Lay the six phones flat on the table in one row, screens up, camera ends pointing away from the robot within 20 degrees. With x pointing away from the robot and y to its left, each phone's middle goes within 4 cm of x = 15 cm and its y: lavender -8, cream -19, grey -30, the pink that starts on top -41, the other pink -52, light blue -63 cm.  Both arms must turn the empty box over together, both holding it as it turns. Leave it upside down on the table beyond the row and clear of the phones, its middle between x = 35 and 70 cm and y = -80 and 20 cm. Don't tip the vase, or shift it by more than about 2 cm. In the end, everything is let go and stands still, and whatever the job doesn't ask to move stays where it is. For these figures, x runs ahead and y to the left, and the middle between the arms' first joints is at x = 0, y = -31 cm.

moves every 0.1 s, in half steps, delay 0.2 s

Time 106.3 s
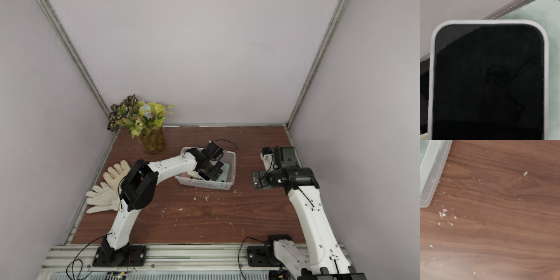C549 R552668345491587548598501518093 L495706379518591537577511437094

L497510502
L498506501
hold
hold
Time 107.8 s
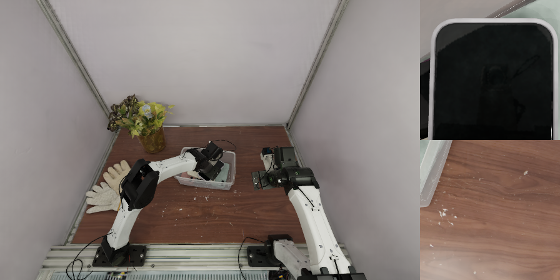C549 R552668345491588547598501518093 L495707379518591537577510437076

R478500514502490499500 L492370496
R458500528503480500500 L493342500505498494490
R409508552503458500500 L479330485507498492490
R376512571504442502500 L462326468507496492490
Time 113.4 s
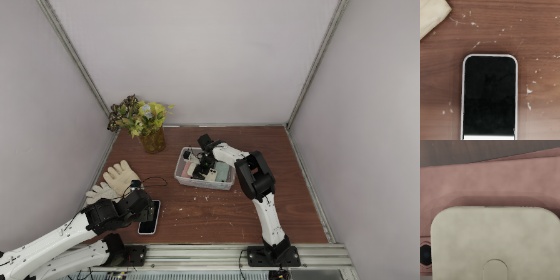C549 R479709379457590506529508595093 L425687322500588548600499501088

R498498504
R498498504 L503498498
R497496502 L504498499
hold
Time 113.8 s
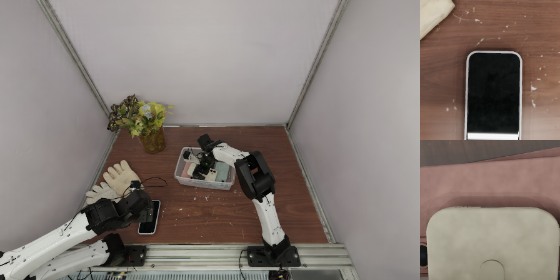C549 R479710379458590507529507595093 L424687321499588547600501501088

hold
hold
hold
hold
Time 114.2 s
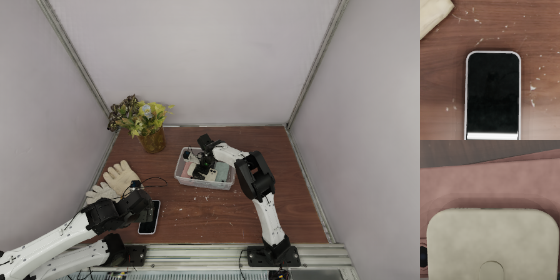C549 R478709380458590507529506595093 L424687321499588547600501501088

hold
hold
R502502499500500500466 L533492498492502471505
R502502499500500500466 L564484496483506446505
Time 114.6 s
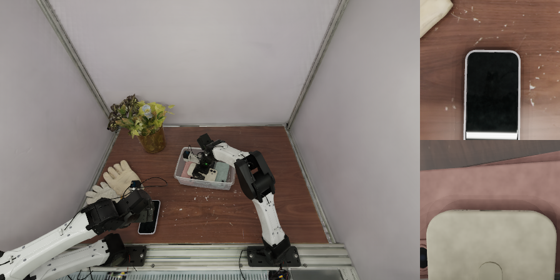C549 R478709380457590507529506595093 L425687321499588547600501500088

R502502499500500500482 L596448509480502401500
R502502499500500500485 L618416523478500368500
R502500499500500500485 L623380544485504347500
R502500499500500500485 L627354551495514338500
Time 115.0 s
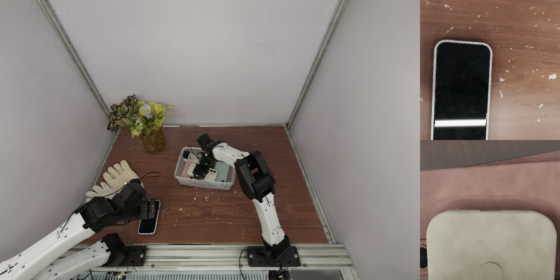C549 R478709380457590507529506595076 L431685321522589539596473507093

R502494499 L622340552509536343500
R502484499 L615336545521552349500
R504452505 L608358530524572373500
R506420508 L600370518532582395500
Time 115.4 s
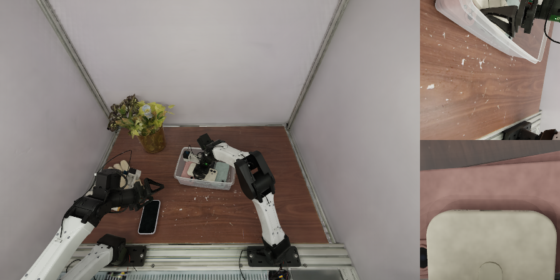C549 R478709380457590507529506595076 L442670331569559541559421514093

R509378519 L583402519527572421500
R512350523 L571438520519562441500
R523352501 L553468508513548461500
R538374477494500499490 L534488500508534477500
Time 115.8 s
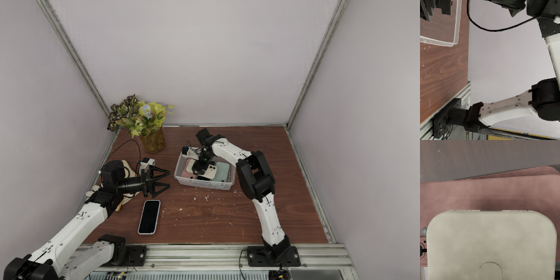C549 R477699382457590507528505596076 L456658340596514522514401505093

R541392451502490506490 L515484487512522486500
R532376439519480519490 L502476479516512491500
R504352428555456542490 L499480481512508493500
R478338422583436563490 L498490484509506496500
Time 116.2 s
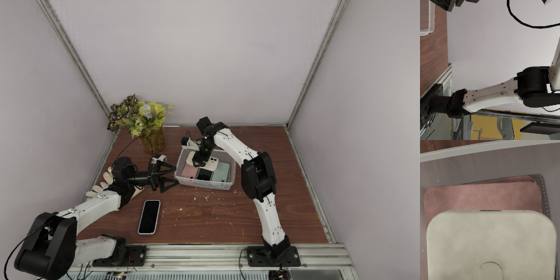C549 R480685381458591507527505596076 L462658343600503508503400506093

R456350413606420574490 L499494486508504497500
R442360414618412580490 L499498486506504498500
R436368408629410579490 L499500488
R434364402638408580490 L499498491
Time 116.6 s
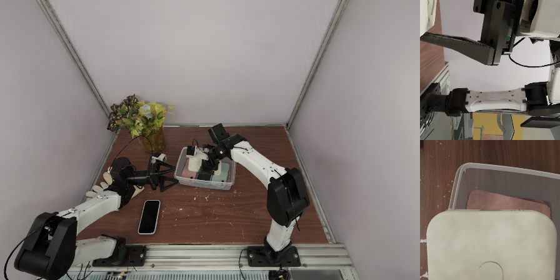C549 R483673365437576516502481598076 L462656342600501506501400503093

R439356393651410581490 L499498496
R447348383660412584490
R456360379653422581490
R466376382643430577490
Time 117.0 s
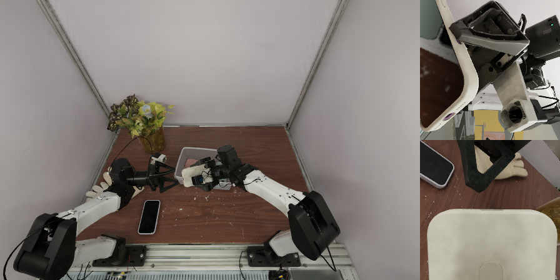C549 R476668347412544515478432570076 L462656341600501505501400501093

R477406410605450559490
R484432437572464541490
R492446466546480529490
R497456482530490520490
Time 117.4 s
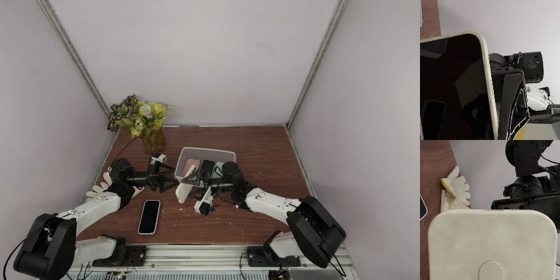C549 R470662331401515498485403520076 L462656341600501505501400500093

R502460489522494516490
R501462492518496514490
R501464492517496513490
R502468493514498512490
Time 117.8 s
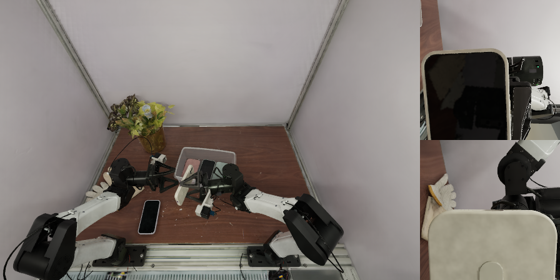C549 R470660329401510494489401509076 L462656341600501505501400500093

R502470493513498511490
R502476496509498509490
R502482496506500505490
R502486499
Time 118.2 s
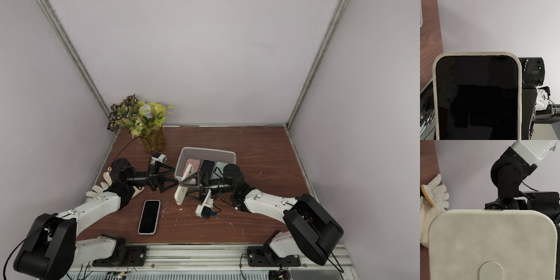C549 R469658329400507493493400505076 L462656341600501505501400501093

R502490499
R500496500
hold
R500504503
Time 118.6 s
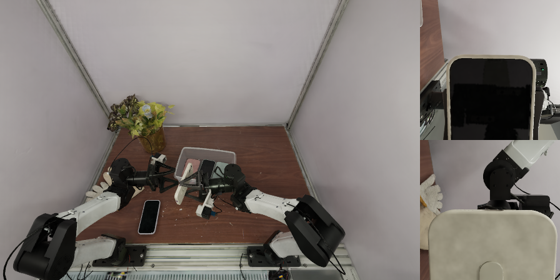C549 R470656328400505492495400502076 L462656341600501505501400501093

R501504504
R500504503
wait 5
L514502505500494500500
L529502509498490501500
L546500501500490503500
L556498496500492503500
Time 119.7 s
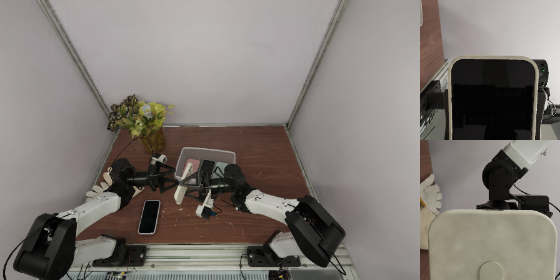C549 R470656328400505493495400502076 L462656341600501505501400501093

L547496493501496502500
L534492492503498500500
L517490503
L508488507
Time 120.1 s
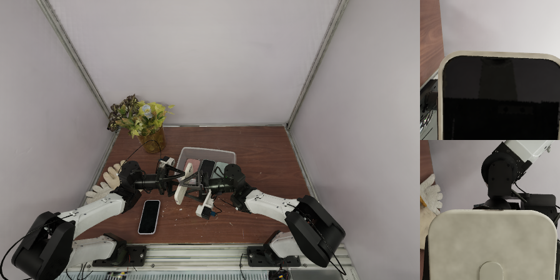C549 R470656328400505493495400502076 L472657337600503504503400503093

L505488506
L504488505
L504488505
L502486503506500498500
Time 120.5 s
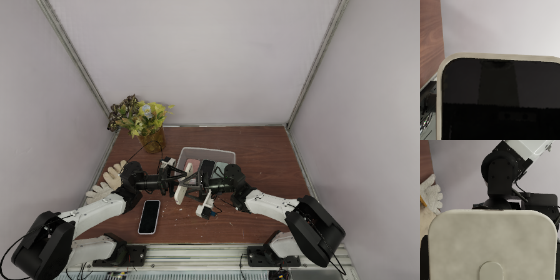C549 R470656328400505493495400502076 L473658337600503506503400504093

L502486503
L502488503
L501490502
L501494502
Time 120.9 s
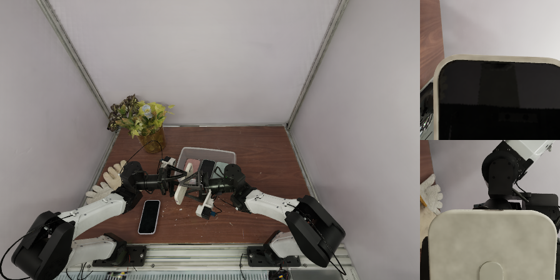C549 R470656328400505493495400502076 L473657337600503506503400503093

hold
hold
hold
hold
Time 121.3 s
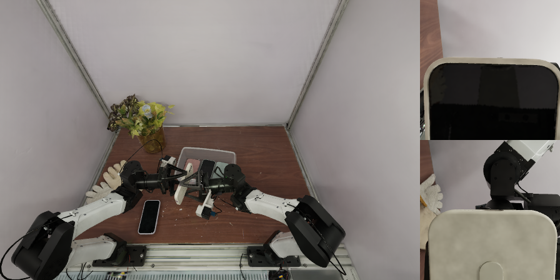C549 R470656328400505493495400503076 L473656338600502506502400501093

L500500500500500500466
L500500500500500500466
L500500500500500500482
L500498500502500499485
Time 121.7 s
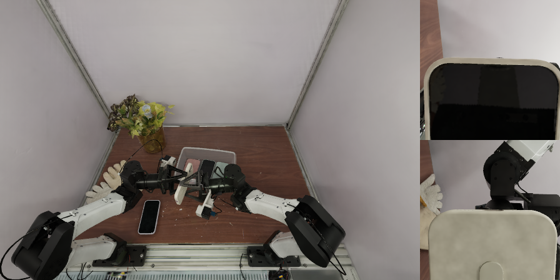C549 R470656328400505493495400502076 L473656338600503506502400501077

L500498500502500499485
L500498500502500499485
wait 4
R500502500499500498519
R500502500499500498519
R500502500499500498515
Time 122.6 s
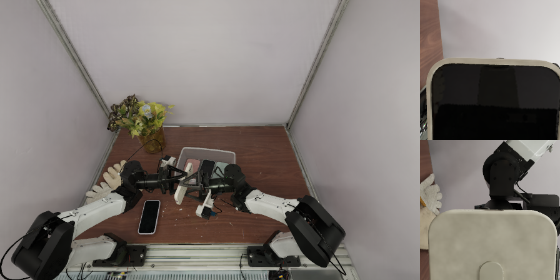C549 R470656328400505493495400502076 L473656338600503506503400502076

hold
L499504498
L499506498
R510504497496498498500 L486514498492504503490
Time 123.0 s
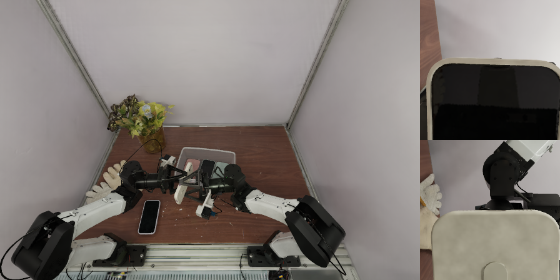C549 R470656328400505493495400502093 L473656338600502506502400499076

R518504494495498496500 L472524498488506507490
R540514491482504493500 L445546506476494518490
R558524485472510488500 L422568515464480526490
R587548494437532479500 L421584486460466557490
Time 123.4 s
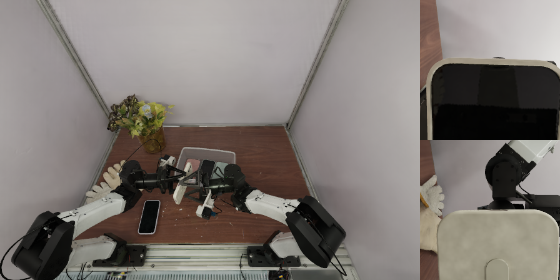C549 R470656327400506493494400503093 L471657338600503506503400502076

R601562503408552468500 L431598454458460585490
R621570516384574466500 L443610435467464621490
R632576525368590465500 L441624429476470654490
R638584530363600471500 L424636434493480681490
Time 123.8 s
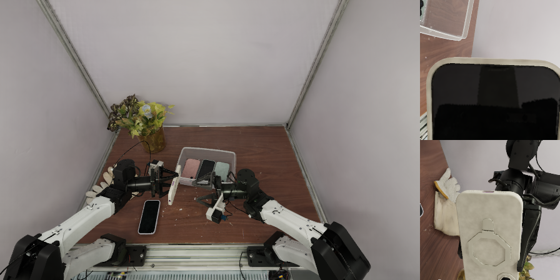C549 R481658326401511503490403521093 L462664340596520520517403516076

R640582529363604479500 L396642442509488696490
R640562529372610487500 L391632463528502685490
R643550527381614493500 L397612484544512666490
R643546522390618499500 L429604497539516615490
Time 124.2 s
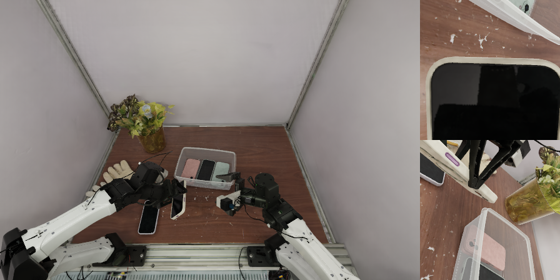C549 R504661331415534540508433573093 L463678329553581524580443518076

R643542519397620501500 L462600506530514568490
R642538518405624505500 L468598511518506534490
R643538519410628506500 L469600505508502521490
R639532520422626505500 L471580501505502516490
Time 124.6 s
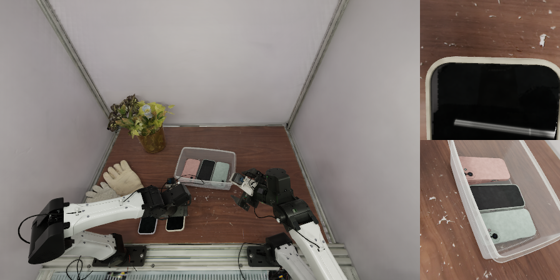C549 R525664337445560558554472579093 L459698325508594533600490502076

R633524519431624504500 L473562500503500515490
R601512520451594501500 L470540500502500516490
R571504520468566501500 L465530496500500517490
R539502509484538502500 L462518496500500517490
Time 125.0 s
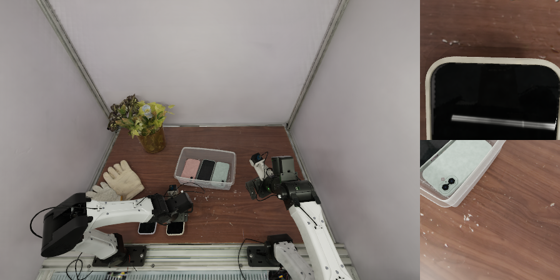C549 R545667343479582554592497540093 L457711325504594533600495502076

R521496502494522502500 L462512496500500517490
R510494500498512501500 L462508496500500520490
R508494501500508503500 L462508496500500520490
R507494502500506503500 L461508494500500520490
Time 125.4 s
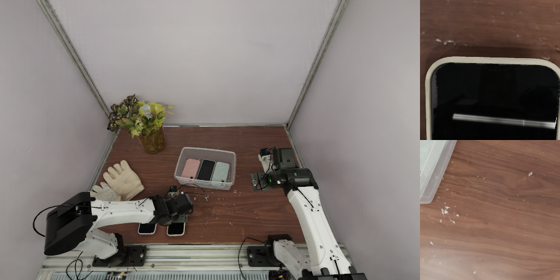C549 R551669344490588547598500522093 L457713325505594534600494502076

R505494504501506502500 L461506494499500518490
R502494503 L465506493499500518490
L470506492498500514490
L478506494498500511490
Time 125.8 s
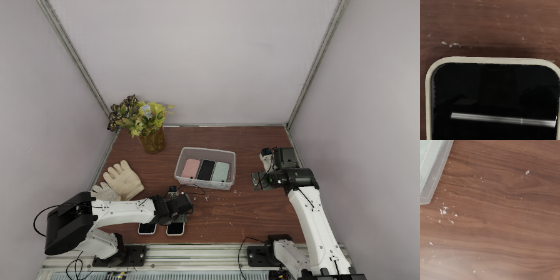C549 R552668344490588547598500519093 L456713325503594534600497502076

L486504495498500507490
L493502498
hold
hold
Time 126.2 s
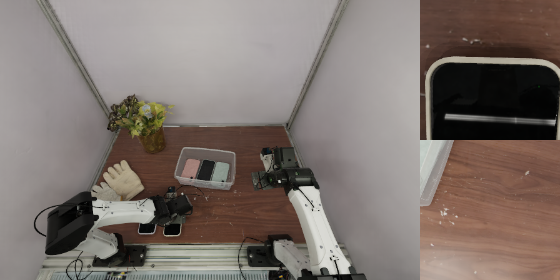C549 R552668345490587547598501518093 L453713324498594534600502502076

hold
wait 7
L503500500500500497515
L503500500500500497515
L502500499500500500512
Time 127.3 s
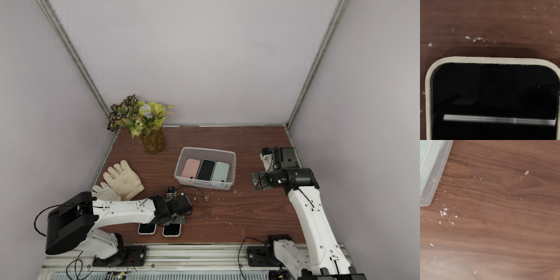C549 R552668345491588547598501518093 L452714324497594534600503501077

hold
hold
hold
L485484493496500505500
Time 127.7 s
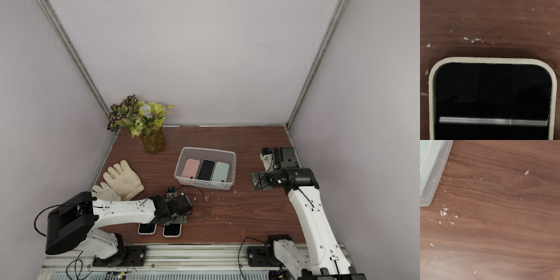C549 R552668345491588547598501518093 L453714324497594534600502501089

L471468484492500513500
L467418482492500516500
L471374484492500513500
L486344495498502507500
L492338499499506506500
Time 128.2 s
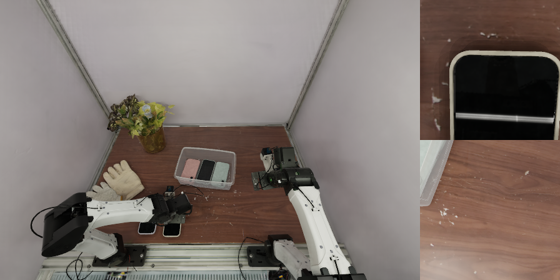C549 R552668345491588547598501518093 L451707323494595532600506501089

L508372539504508505500
L526400580511512505500
L538450631516510508500
L549484665518510511500
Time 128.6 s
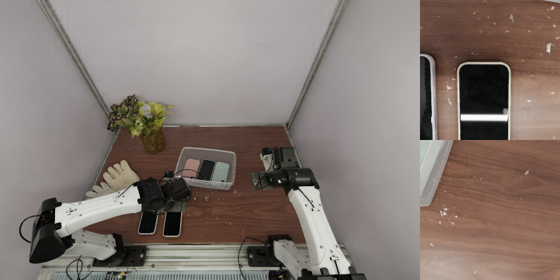C549 R552668345491588547598501518093 L456682328500593536600500499089

L554504679519508516500
L557504684521508515500
L561496686524506512500
L558494688524506512500
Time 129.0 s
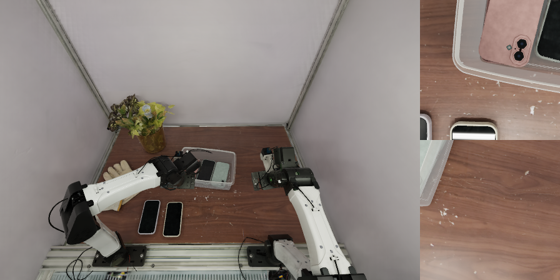C549 R552668345491588547598501518093 L463680352494591541600507498089

L553504674525502507500
L548516658525502504500
L521556606518500501500
L503586572513500498500
